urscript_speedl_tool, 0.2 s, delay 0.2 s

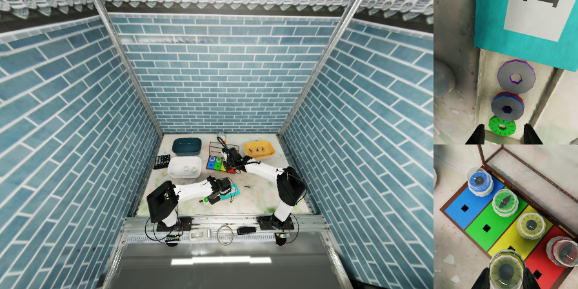R 72 791 467, -33 82 48, 85 3 52, 30. L -28 845 253, -8 99 13, 49 16 -86, 36. Camera 891, 1 77 63, 100 -1 0

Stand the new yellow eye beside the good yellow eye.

speedl(in_tool([-0.019, 0.002, 0.023, 0.00, -0.01, 0.01]), a=5) # right
rq_move(202) # right
speedl(in_tool([-0.003, -0.001, -0.001, 0.00, 0.00, 0.00]), a=5) # left
rq_move(157) # left
